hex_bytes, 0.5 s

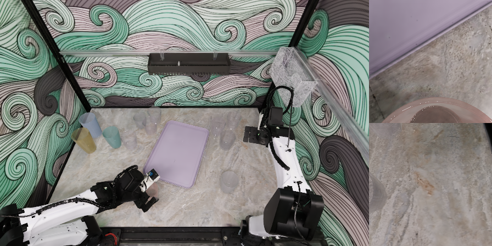R 322 676 489, 12 82 56, 98 -1 -21, 96. L -155 816 302, 45 81 37, 64 0 -77, 96. Camera 877, 0 76 65, 100 1 0

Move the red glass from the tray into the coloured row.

8008008008008008000008057F780481180880768D
